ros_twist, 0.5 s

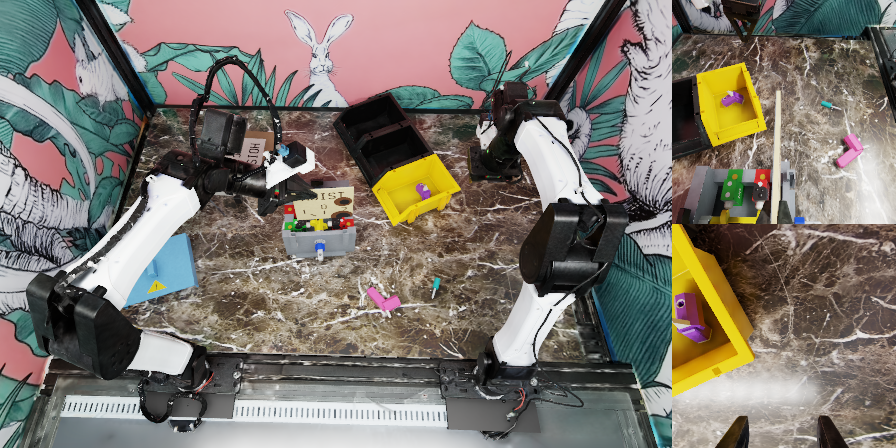R 412 -308 148, 17 0 -98, -1 -100 0, 36. L 291 65 263, 10 -86 -50, -100 -9 -4, 3. Camera -97 6 875, 47 1 -88, 2 -100 0

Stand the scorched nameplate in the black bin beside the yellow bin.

right_twist: {linear: {x: 0.001, y: -0.003, z: -0.001}, angular: {x: 0.00, y: 0.00, z: 0.00}}
right_gripper: {position: 0.035}
left_twist: {linear: {x: 0.094, y: -0.091, z: 0.003}, angular: {x: 0.01, y: -0.07, z: 0.15}}
left_gripper: {position: 0.000}
